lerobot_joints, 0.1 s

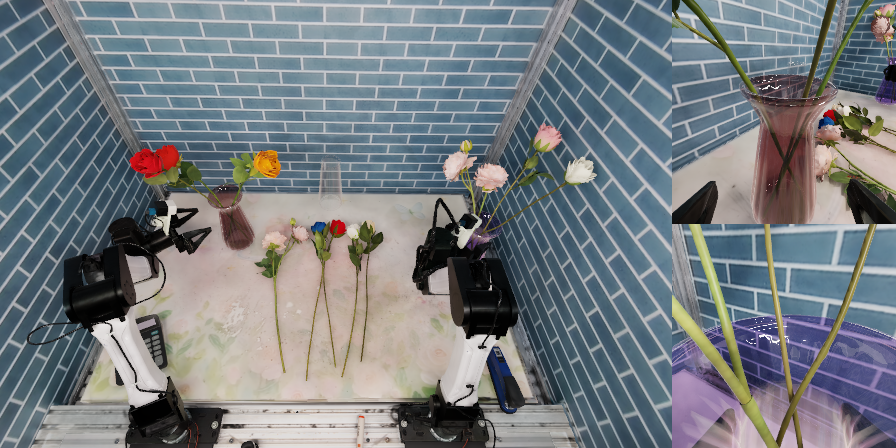R joints 0 113 48 61 60 -1, 436 -462 159, 48 -88 -4, -87 -48 8, 71. L joints 23 123 65 57 75 0, 489 332 162, 60 -80 -1, -80 -60 3, 91. Camera -133 -45 900, 64 -2 -77, -1 -100 2
{"right_j1.pos": -0.4, "right_j2.pos": 112.6, "right_j3.pos": 48.2, "right_j4.pos": 60.8, "right_j5.pos": 60.2, "right_j6.pos": -1.3, "right_grip.pos": 77, "left_j1.pos": 22.8, "left_j2.pos": 122.9, "left_j3.pos": 64.6, "left_j4.pos": 57.1, "left_j5.pos": 75.3, "left_j6.pos": -0.4, "left_grip.pos": 99}

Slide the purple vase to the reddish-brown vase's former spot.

{"right_j1.pos": 1.1, "right_j2.pos": 118.3, "right_j3.pos": 59.5, "right_j4.pos": 59.2, "right_j5.pos": 62.1, "right_j6.pos": -1.3, "right_grip.pos": 32, "left_j1.pos": 22.8, "left_j2.pos": 122.9, "left_j3.pos": 64.6, "left_j4.pos": 57.1, "left_j5.pos": 75.3, "left_j6.pos": -0.4, "left_grip.pos": 100}
